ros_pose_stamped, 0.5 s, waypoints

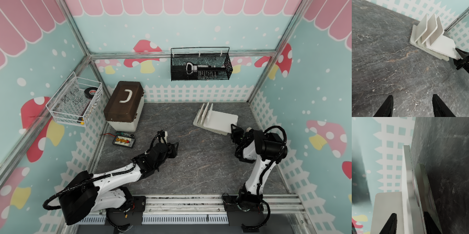R 448 -346 61, 97 12 -20, -18 -17 -97, 32. L 272 60 145, 76 -47 -44, -25 -85 47, 49. Camera -125 45 883, 63 0 -78, 0 -100 0
right_pose: {position: {x: 0.4475, y: -0.3456, z: 0.0607}, orientation: {x: -0.617, y: 0.468, z: -0.452, w: 0.443}}
right_gripper: {position: 0.0319}
left_pose: {position: {x: 0.2722, y: 0.0595, z: 0.1451}, orientation: {x: 0.849, y: 0.002, z: 0.449, w: 0.277}}
left_gripper: {position: 0.0492}

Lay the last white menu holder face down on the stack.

right_pose: {position: {x: 0.4533, y: -0.3457, z: 0.0411}, orientation: {x: -0.635, y: 0.549, z: -0.361, w: 0.407}}
right_gripper: {position: 0.0481}
left_pose: {position: {x: 0.2720, y: 0.0592, z: 0.1451}, orientation: {x: 0.849, y: 0.005, z: 0.448, w: 0.279}}
left_gripper: {position: 0.0502}
